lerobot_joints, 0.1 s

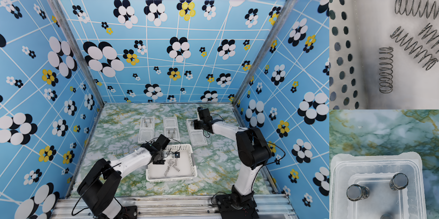R joints 14 109 68 -11 9 11, 472 -219 74, 62 -1 -78, -2 -100 0, 15. L joints -45 93 56 -29 -3 55, 266 58 68, 31 -24 -92, -93 11 -35, 25. Camera -74 84 878, 66 -7 -75, -10 -99 1
{"right_j1.pos": 13.9, "right_j2.pos": 109.0, "right_j3.pos": 68.3, "right_j4.pos": -11.4, "right_j5.pos": 8.9, "right_j6.pos": 11.4, "right_grip.pos": 17, "left_j1.pos": -44.5, "left_j2.pos": 93.3, "left_j3.pos": 56.0, "left_j4.pos": -28.7, "left_j5.pos": -3.2, "left_j6.pos": 54.8, "left_grip.pos": 27}

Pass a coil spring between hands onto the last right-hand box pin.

{"right_j1.pos": 13.7, "right_j2.pos": 110.2, "right_j3.pos": 68.7, "right_j4.pos": -10.8, "right_j5.pos": 9.1, "right_j6.pos": 12.3, "right_grip.pos": 0, "left_j1.pos": -44.5, "left_j2.pos": 93.3, "left_j3.pos": 56.0, "left_j4.pos": -28.7, "left_j5.pos": -3.2, "left_j6.pos": 54.8, "left_grip.pos": 26}
